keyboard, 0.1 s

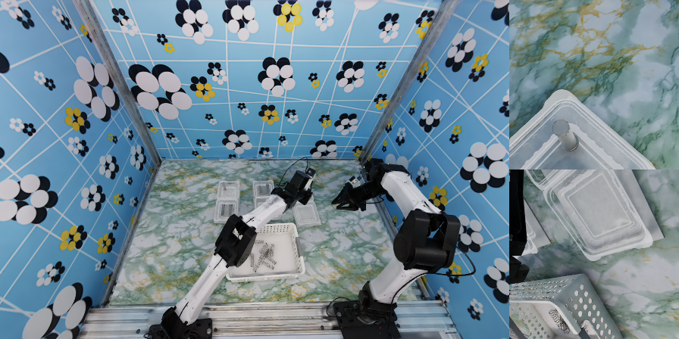R 331 714 448, -56 82 8, 73 54 -41, 25. L 238 790 571, 52 61 59, 75 0 -67, 23. Camera 878, 1 75 66, 100 -1 0

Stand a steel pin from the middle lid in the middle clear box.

R> x1 L> a6 r7 s5 k1 l1
